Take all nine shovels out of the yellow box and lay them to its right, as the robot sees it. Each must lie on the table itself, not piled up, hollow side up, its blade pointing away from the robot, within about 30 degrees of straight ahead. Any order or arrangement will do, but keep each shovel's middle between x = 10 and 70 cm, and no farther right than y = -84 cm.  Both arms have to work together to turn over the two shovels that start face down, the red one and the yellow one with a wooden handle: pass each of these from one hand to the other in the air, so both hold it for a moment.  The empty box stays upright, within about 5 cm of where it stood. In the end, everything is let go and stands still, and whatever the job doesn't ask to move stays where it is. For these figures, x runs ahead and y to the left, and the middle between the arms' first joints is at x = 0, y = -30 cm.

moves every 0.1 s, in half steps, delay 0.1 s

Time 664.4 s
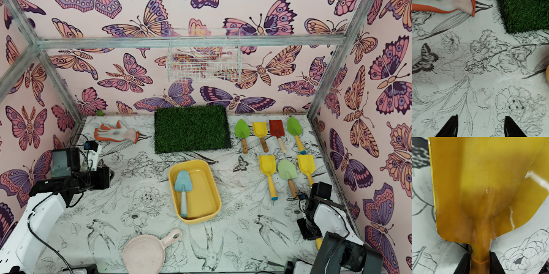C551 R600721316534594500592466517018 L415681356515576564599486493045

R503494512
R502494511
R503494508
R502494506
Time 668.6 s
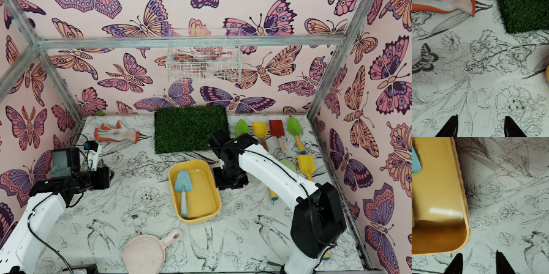C551 R518691346494600505599505515032 L415681356515576564599486493045

R357520542498510523500
R372526535498508518500
R395528529500508514500
R410528526501506512500
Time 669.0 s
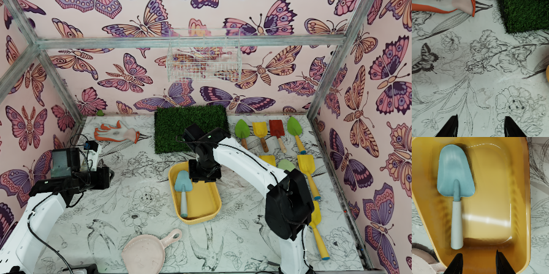C551 R496693353483598506598516512032 L415681356515576564599486493045

R433524518501504509500
R448520515500504507500
R467516508
R476512504
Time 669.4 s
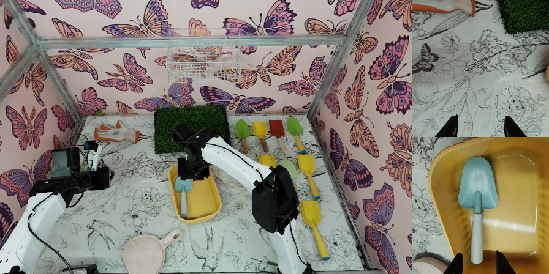C551 R487696356480598506598520510032 L415681356515576564599486493045

R481512501
R483510499
R483512499
R483512499
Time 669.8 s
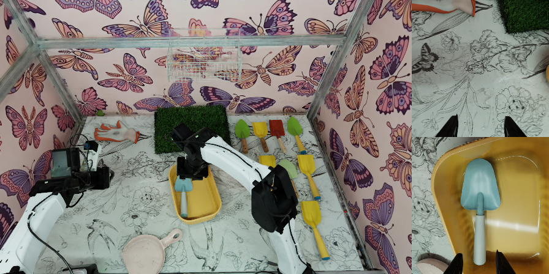C551 R487696356479598506597521509032 L415681356515576564599486493045

R486512500
R491508501
R497502502
hold
